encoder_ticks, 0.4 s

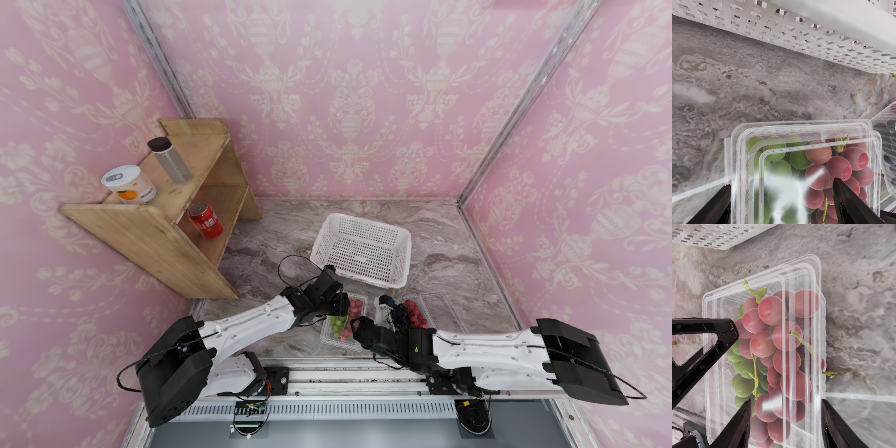R joints 78 77 34 -9 23 90, 132 -9 66, 50 45 -74, -18 -78 -60, 50. L joints -49 78 41 -21 3 -43, 203 59 69, 31 -43 -85, -19 -90 38, 70. Camera -53 66 798, 63 0 -77, 0 -100 0
2933,2927,2435,1940,2308,3077,50,1489,2941,2511,1806,2082,1562,70

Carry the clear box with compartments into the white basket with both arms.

2917,2852,2640,1680,2300,3068,43,1476,2885,2722,1552,2106,1548,68
